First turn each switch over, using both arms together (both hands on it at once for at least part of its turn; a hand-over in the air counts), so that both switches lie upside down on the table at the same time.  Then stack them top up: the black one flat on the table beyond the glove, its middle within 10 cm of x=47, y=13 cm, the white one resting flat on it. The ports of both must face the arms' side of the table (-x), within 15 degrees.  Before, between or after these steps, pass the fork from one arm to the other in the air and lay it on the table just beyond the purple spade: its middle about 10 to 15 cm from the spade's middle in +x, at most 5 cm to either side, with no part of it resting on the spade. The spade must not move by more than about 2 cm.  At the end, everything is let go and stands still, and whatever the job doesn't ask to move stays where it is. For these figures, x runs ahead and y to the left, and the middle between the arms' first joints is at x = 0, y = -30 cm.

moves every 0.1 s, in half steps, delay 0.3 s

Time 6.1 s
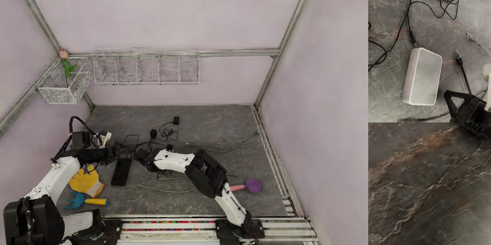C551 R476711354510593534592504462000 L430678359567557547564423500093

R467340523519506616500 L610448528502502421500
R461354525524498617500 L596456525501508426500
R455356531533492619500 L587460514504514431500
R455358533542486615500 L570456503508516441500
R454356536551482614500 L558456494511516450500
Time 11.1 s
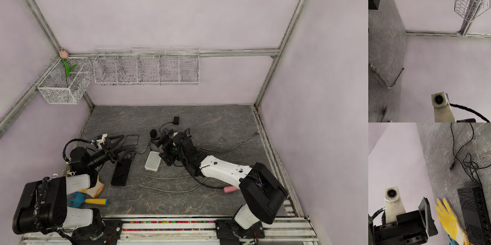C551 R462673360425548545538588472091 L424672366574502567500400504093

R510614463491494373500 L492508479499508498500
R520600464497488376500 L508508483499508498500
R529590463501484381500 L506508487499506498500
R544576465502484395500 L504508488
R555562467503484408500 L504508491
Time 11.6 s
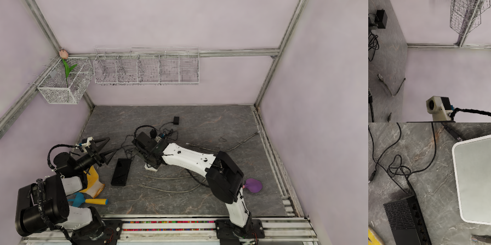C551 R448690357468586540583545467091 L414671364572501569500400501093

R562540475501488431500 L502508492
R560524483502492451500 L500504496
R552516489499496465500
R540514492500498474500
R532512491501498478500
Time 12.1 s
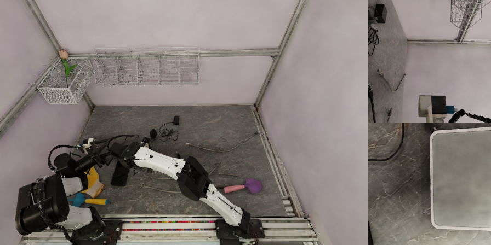C551 R447699353501592540597509476091 L414672362574501568500400502093

R529516493502498480500
R522516493499498484500
R516518492499498487500
R509516492499500491500
R504510495
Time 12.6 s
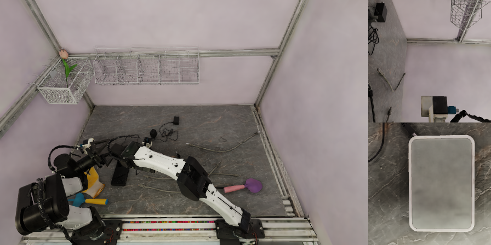C551 R451698353508591541597502476091 L414672362574501568499400502093

hold
hold
hold
hold
R502520511
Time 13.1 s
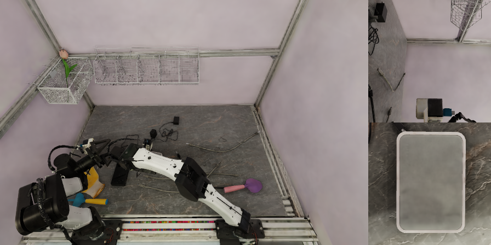C551 R452700352511591541597498477091 L414672362574501568499400502093

R503540519
R505562530
R500572538
R499568543502498506500
R496562543502498506500
R491544534503498508500
R488530526501498509500
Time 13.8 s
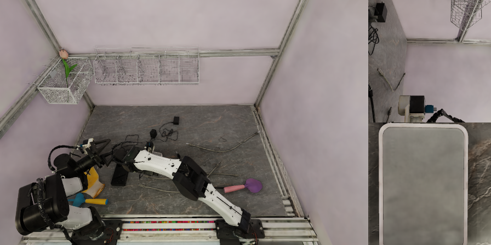C551 R455711355514591540597495477091 L414672362574501568499400502093

R488518519500498507500
R492510514499498506500
R495506510
R495506508
R495506508498500504460
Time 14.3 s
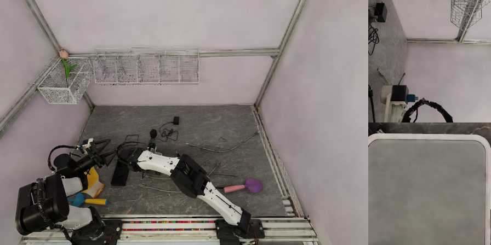C551 R454717358512590541597497477091 L414672362574501568499400502093

R497506507498500504460
R496506505498500504460
R497506502497500502460
R497506499497500502460
R497504499497500502460
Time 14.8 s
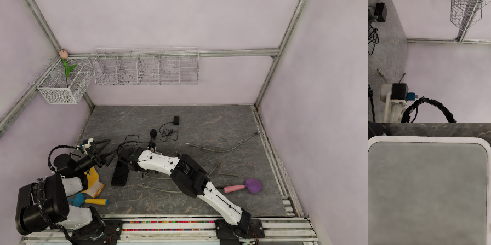C551 R454717359511590541597498477069 L414672362574501568499400502093

R496494498
R495484496
R500458496498504511490
R502432496498506520490
R511394495497512540490
R519356497497518559490
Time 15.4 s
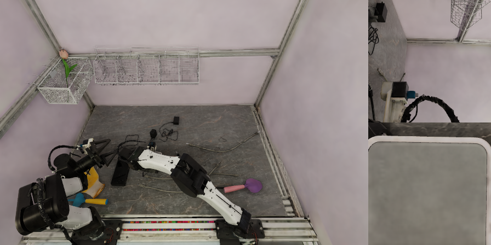C551 R454717360511591540597498477069 L414672362574501568499400502093

R524320504503522583490 L524492504500504500500
R516296514510524602490 L548486505500508500500
R512304516516522611490 L588476508500516500500
R503318519519518616490 L617464509503522501500
R497342518523510615490 L636464513504524502500
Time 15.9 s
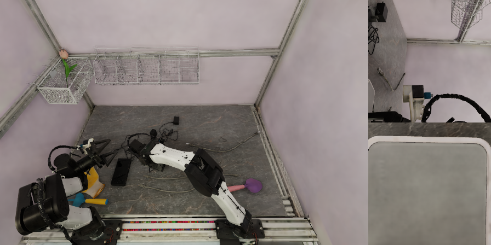C551 R464702358490594534592522467069 L416673363574501567498400504092

R496356519526502616490 L643464521507522503500
R495362522534494613490 L640472523508518502500
R494358525543490613490 L634484524507516500500
R495362522551484607490 L609494526506510501500
R496362517557480601490 L589488524510508501500
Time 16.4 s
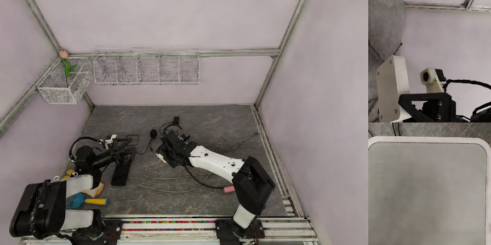C551 R474686359445573541560569459069 L446670361588503548500400505092

R498366511562478591490 L552474522515502498500
R499364506566476582490 L526468519517498497500
R498372501562478568490 L510466512517496497500
R500390496556480555490 L509462511518498495500
R495396492547484541490 L510462508517500497500
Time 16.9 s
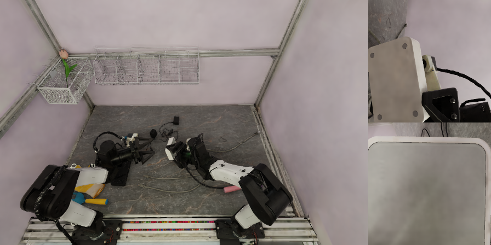C551 R480684362418534546523593473069 L461675363591507541503401511092

R491402489539488532490 L510462505517502497500
R490410492532492525490 L509468504514502496500
R493424493526496519490 L507476503512502497500
R497436495521498515490 L503486501506502498500
R497442495519500514490 L500494500
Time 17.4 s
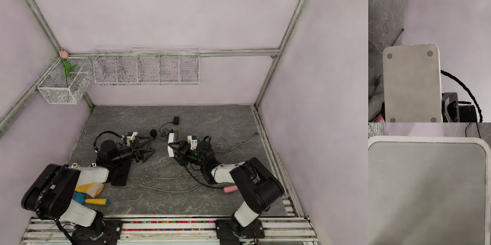C551 R481678362411512543507599488069 L462672365590504542502400506092

R497446495517500513490
R500452496516500511490
R502462499513500509490
R502474499509500506490
R499490498
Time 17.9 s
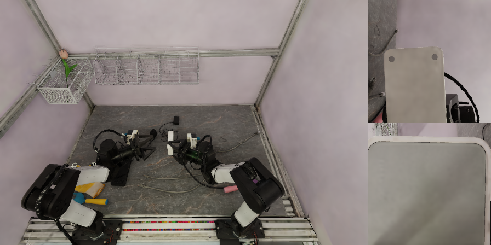C551 R480673362410506543503600494069 L462670365591502542501400503092

hold
hold
R500506500
R500506500
R500504500
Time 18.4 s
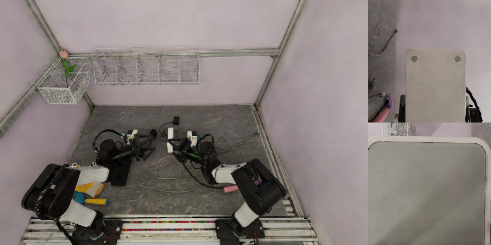C551 R480669362410501543500600498069 L462670365591502542501400503092

R500504500
R500504500
R500504500
hold
hold
R500504500
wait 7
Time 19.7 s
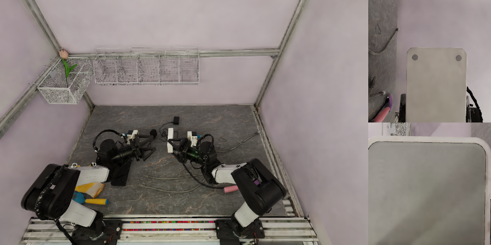C551 R480670362410501543500600498069 L462670365591502542501400503092

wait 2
L525498513
L548496527
L568494540
L573506548497494502500
L546518539494490502500
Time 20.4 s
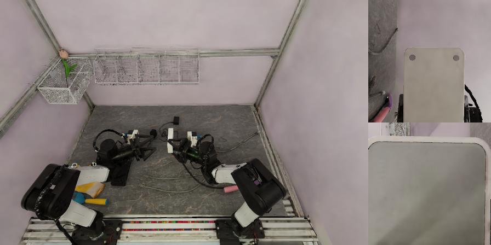C551 R480670362410501543500600497069 L465668365592501540501400501092

L518522529492490503500
L498522520492490503500
L496518517494492502500
L507518519497494502500
L517516523497494502500
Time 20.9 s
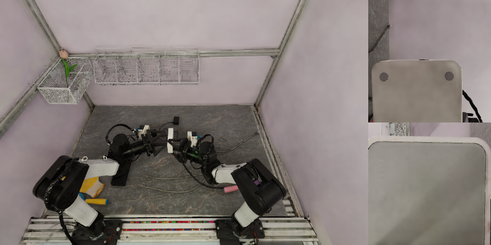C551 R480670362410501543500600497069 L475667369592501539501400501092

L529514527497494502500
L538510526
L538510523
L534514524
L521514518
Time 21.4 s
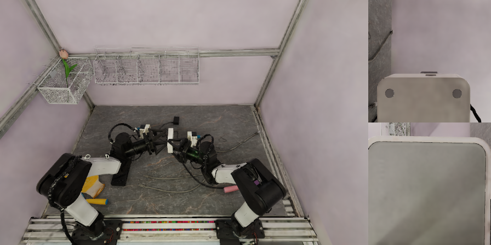C551 R480670362410501543500600497069 L478668372591502541501400502092

L510514512
L504512507
L502512506
L503512505
L503512505
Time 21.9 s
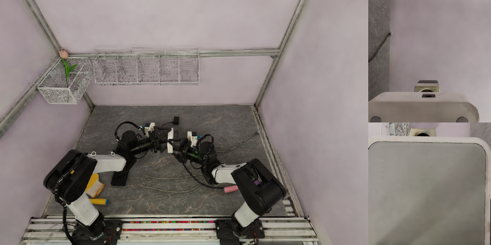C551 R480670362410501543500600497069 L482668374591502541501400502092

L503510505
L502506503
hold
hold
hold
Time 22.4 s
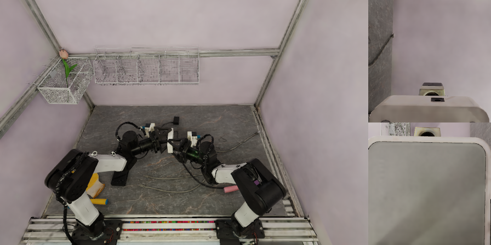C551 R480670362410501543500600497069 L482670375591503542502400503092

hold
L500500500500502500460
L502500499500502500460
L500500500500500500460
L500500500500500500460
L500500500500500500460
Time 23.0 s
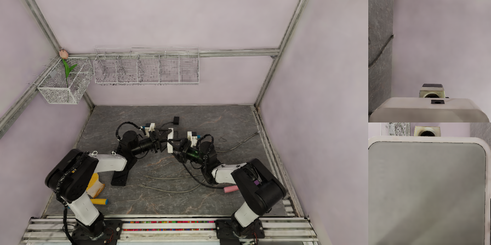C551 R480670362410501543500600498069 L482669375591503542502400503069

L500500500500500500460
hold
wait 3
R500500500499500498524
R500500500499500498524
R500500500499500498521
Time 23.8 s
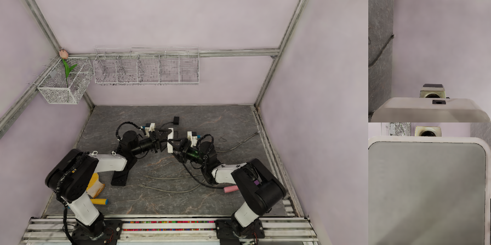C551 R480670362410501543500600497069 L482669375591503542502400503069

hold
L500494500
L499494498
R523498492 L492494495
R546498483 L486494492
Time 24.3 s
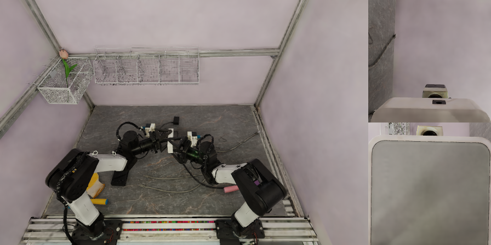C551 R480670362410502543500600497091 L483670375591504542503400504069

R573498466 L479492492498494508490
R590504459 L472492489495490515490
R583508455 L469496489491482531490
R570512453 L469504491490476544490
R538516467496492498500 L469530496487474565490
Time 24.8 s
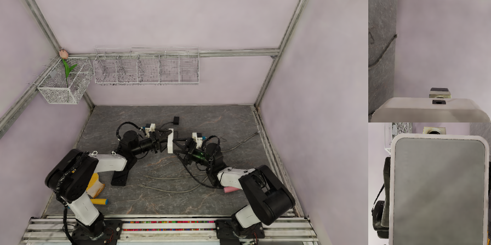C551 R490668358411501545500600498091 L482670374590507543505400505069

R516518480496494498500 L472546497484476579490
R501520490496494498500 L468572494483480593490
R500520496493496497500 L459592488482484603490
R501520497496498498500 L449616483483492612490
R502518499 L445632480484500617490
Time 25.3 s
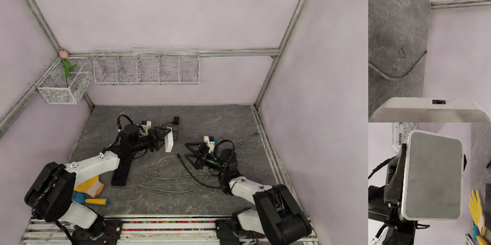C551 R499667353410499544499600499091 L480669375576536553537408510069

R503518501 L442654480482508621490
R503510501 L438662477483514622490
L437650478484518614490
L438634480488522605490
L442608482491520584490
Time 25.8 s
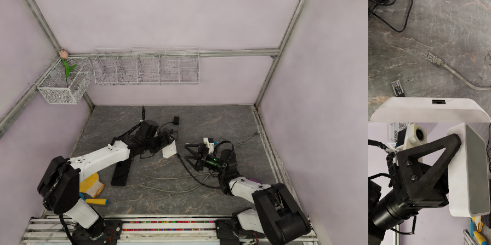C551 R499670352410502543500600497091 L477689374540578548585449512069

L447586486495516567490
L455560488496510545490
L465544494498504530490
L471534495498500520490
L475530494500498514490
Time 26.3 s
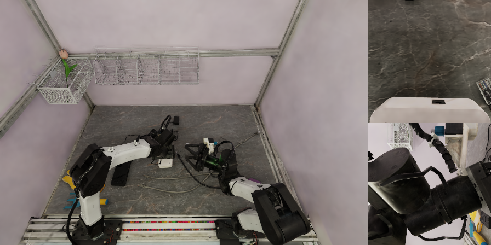C551 R499669352410501543500600498091 L472710371506591541600493500069

L479530492499498513490
L476534489498498511490
L474532486496498512490
L473530484496496512490
L472528482494496513524
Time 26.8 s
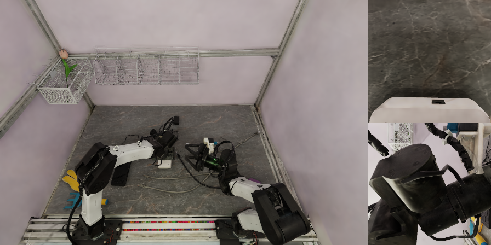C551 R499669352410501543500600498091 L472712373504590543600496499069

L469528481494496513524
L468528480491496513521
L470530479491496513500
L471526480491496513500
L475522483492498510500
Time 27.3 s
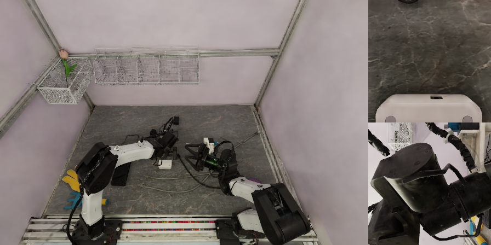C551 R499669352410501543500600498091 L472713373504590544600496498091

L483498480494498506500
L489478479
L493448471
L495422463
L479402452
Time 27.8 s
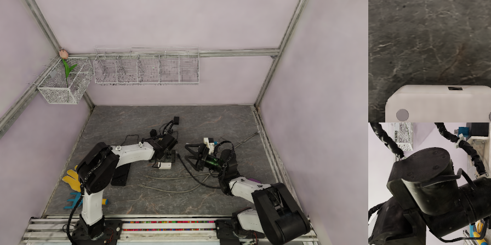C551 R499669352410501543500600498091 L469716370498592540600502499091

L461396446504498495500
L422412436
L396430429499498498500
L370452419
L357462420
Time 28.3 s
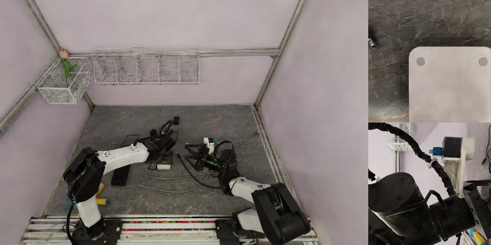C551 R499669352410501543500600498091 L464703361499592540600502498091

L353476418500504496500
L358484417498508494500
L372496420498510494500
L383504423500514496500
L411510431498516497500
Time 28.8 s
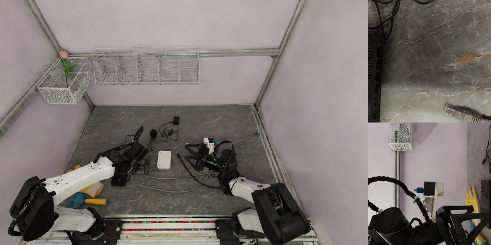C551 R499669352410501543500600498091 L434697344496591540600503502091

L434512440498518497500
L473506465498518497500
L498502482500516496500
L513500494498514494500
L513496499500510493500
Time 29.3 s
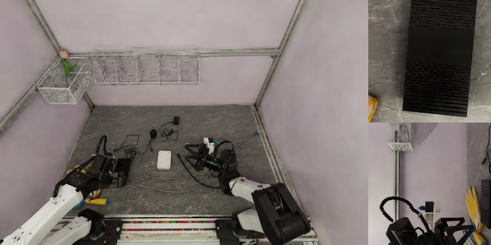C551 R499669352410501543500600498091 L412699332497591542600502503091

L513494501500508493500
L513494501503506493500
L509494504503504493500
L507494503
L502496503
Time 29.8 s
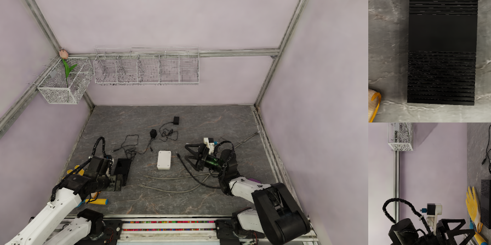C551 R499669352410501543500600498091 L413699331499591540600502497091

L502496503
L500496504
L500496504
L500496504
L500498504
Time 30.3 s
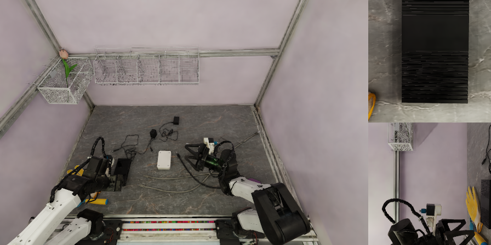C551 R499669352410501543500600498091 L414699330502591541600500496091

L500498504
L500498504
hold
hold
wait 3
L501514513
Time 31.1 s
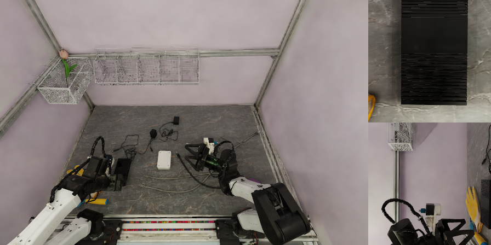C551 R499669352410501543500600498091 L414699331502591542600500496091

L504530526
L506552539
L506566546
L505568549
L507562552506504498500
L508550547509504499500
L508536540511504498500
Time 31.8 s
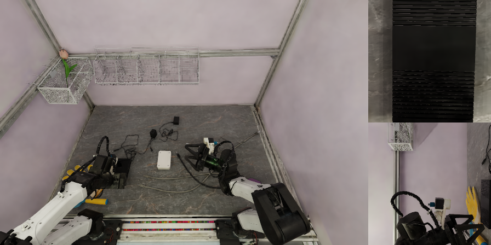C551 R499669352410501543500600498091 L415709336500593538600501497091

L508524531510504496500
L504520521508502497500
L502516511
L502512503
L500510496
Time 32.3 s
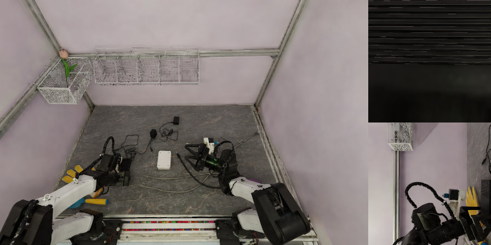C551 R499669352410501543500600498091 L415717343501592540600501496091

L500510493
L499510491496502500460
L498512489496502500460
L499510491496502500460
L498510489496502500460
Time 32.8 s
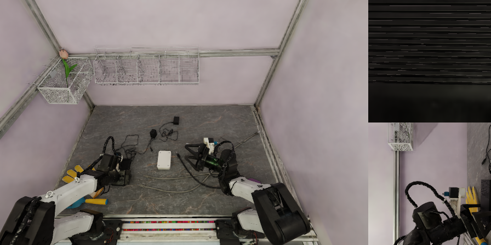C551 R499669352410501543500600498091 L416717344502591542600500496073

L498510489496502500460
L498510489496500500460
R500496519 L498500489
R499492536 L498490489
R496490554 L509464492500498493490
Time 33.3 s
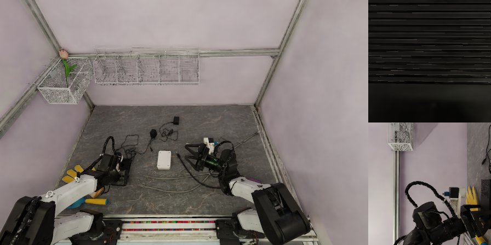C551 R499669352410501543500600498091 L416717344502591542600500495066

R495476563 L518440495504494488490
R494478561507496503500 L542406507513490473490
R495482555507496503500 L564376526523484462490
R495482536509496504500 L592356537530480443490
R495476518509496504500 L606348537531478429490
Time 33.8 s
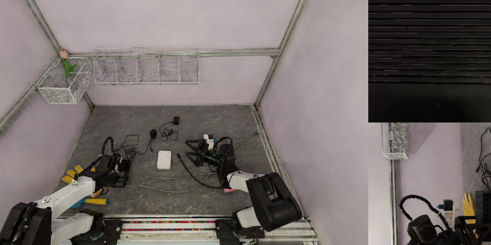C551 R500672362411504545501600493091 L416713342504591542600497497066

R494470506512496504500 L618352537526478415490
R493468504512496504500 L624352540524480407490
R494470506511496502500 L639354547522486396490
R496472505509496504500 L648346555523492391490
R496476505508496502500 L656350560520500386490
